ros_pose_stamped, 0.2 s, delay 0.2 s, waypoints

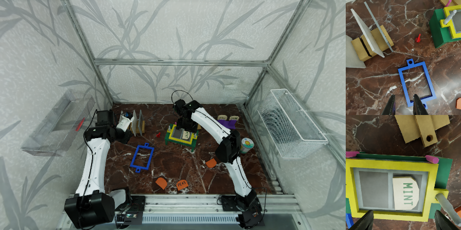R 374 -28 146, 14 -3 -99, -23 -97 -1, 76. L 290 294 233, 51 -25 -82, -44 -90 0, 22. Camera -115 62 886, 64 -1 -77, 0 -100 1
right_pose: {position: {x: 0.3738, y: -0.0278, z: 0.1456}, orientation: {x: 0.991, y: -0.115, z: 0.072, w: 0.005}}
right_gripper: {position: 0.0755}
left_pose: {position: {x: 0.2900, y: 0.2943, z: 0.2327}, orientation: {x: 0.929, y: -0.217, z: 0.293, w: 0.066}}
left_gripper: {position: 0.0219}

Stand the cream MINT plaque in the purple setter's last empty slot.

right_pose: {position: {x: 0.3729, y: -0.0289, z: 0.1419}, orientation: {x: 0.991, y: -0.115, z: 0.065, w: 0.009}}
right_gripper: {position: 0.0763}
left_pose: {position: {x: 0.2900, y: 0.2938, z: 0.2325}, orientation: {x: 0.928, y: -0.217, z: 0.294, w: 0.068}}
left_gripper: {position: 0.0224}
